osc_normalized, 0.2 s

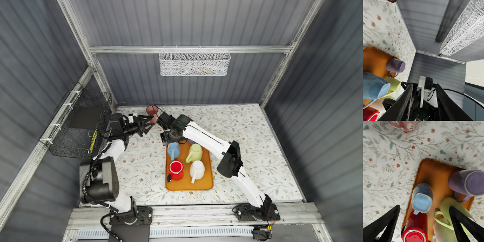R 351 98 154, 35 11 -93, 27 -96 -1, 91. L 415 216 242, 58 -80 -17, 25 -2 97, 42. Camera -124 61 901, 63 -1 -78, -2 -100 -1

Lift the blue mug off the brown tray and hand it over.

[0.001, 0.000, -0.005, 0.000, 0.000, 0.000, -1.00, 0.000, 0.000, 0.000, 0.000, 0.000, 0.000, 0.07]
